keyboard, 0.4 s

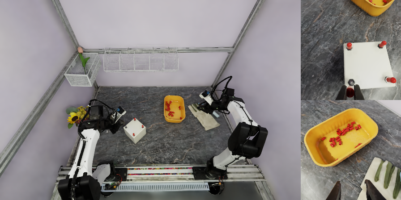R 347 703 511, -61 66 44, 62 5 79, 35. L -178 691 376, 54 70 46, 66 -2 -75, 9. Camera 877, 0 78 63, 100 0 0

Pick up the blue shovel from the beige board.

R> d43 f4 w19 k2 e5 l5 L> d4 f12 x5
